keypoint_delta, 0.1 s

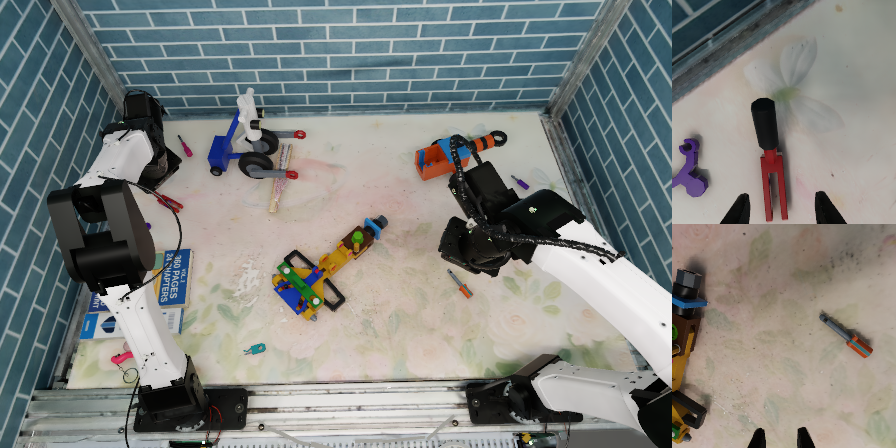R 203 675 333, -15 95 27, 90 25 -37, 18. L -420 747 566, -35 89 28, 57 -3 82, 39. Camera 833, -1 86 51, 100 1 0

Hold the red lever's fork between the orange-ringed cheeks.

R501498501497498503489498507 L485506508483496499485493487
